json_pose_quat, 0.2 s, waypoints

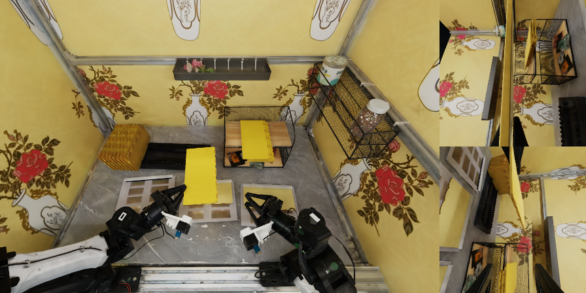R 168 -165 238, 68 72 -14, 17 3 98, 43. L 222 46 226, 68 -73 7, 4 -6 -100, 4. Camera -76 -70 799, 64 -1 -77, -3 -100 -1
{"right": {"position": [0.168, -0.165, 0.238], "rotation": [0.213, 0.316, 0.686, 0.619], "gripper": 0.043}, "left": {"position": [0.222, 0.046, 0.226], "rotation": [0.263, -0.250, 0.634, -0.683], "gripper": 0.004}}

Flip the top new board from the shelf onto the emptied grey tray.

{"right": {"position": [0.183, -0.149, 0.244], "rotation": [0.247, 0.305, 0.662, 0.638], "gripper": 0.044}, "left": {"position": [0.222, 0.044, 0.198], "rotation": [0.249, -0.255, 0.666, -0.655], "gripper": 0.000}}
